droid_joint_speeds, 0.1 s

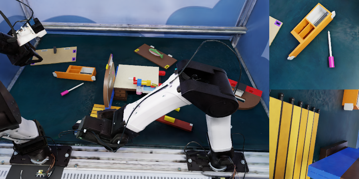R joints 91 109 61 -13 55 -28, 132 87 70, 81 26 -52, 51 9 85, 0. L joints 29 65 73 -72 33 75, 252 334 254, 57 -31 -76, -72 -63 -29, 48. Camera -296 -34 686, 67 3 -74, 4 -100 0

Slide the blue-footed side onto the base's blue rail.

[-0.03, 0.11, 0.14, -0.09, -0.03, 0.06, 1.00, 0.01, -0.01, 0.03, -0.02, -0.05, -0.04, 0.50]
